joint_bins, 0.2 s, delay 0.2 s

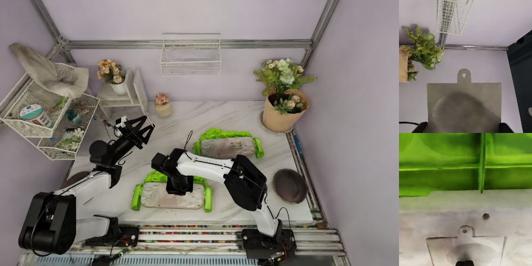R joints 62 118 92 -67 -4 64, 160 40 63, -9 -1 -100, -2 -100 1, 0. L joints -7 72 27 65 38 -107, 335 161 309, 67 -69 27, -10 27 96, 53. Camera -139 -46 894, 59 2 -81, 2 -100 -1

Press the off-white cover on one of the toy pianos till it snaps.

128 127 136 118 129 128 120 128 128 128 128 128 128 106
